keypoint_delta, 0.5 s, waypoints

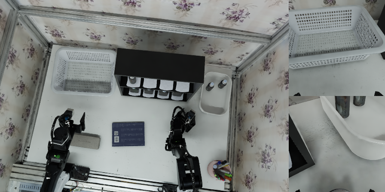R 260 1435 230, 51 44 74, 81 4 -59, 68. L -328 1286 208, 18 42 89, 98 0 -20, 74. Camera 1481, 1 97 23, 100 -1 0

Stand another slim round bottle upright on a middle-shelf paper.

R494520490511463512517459505 L500500500496500501505500499
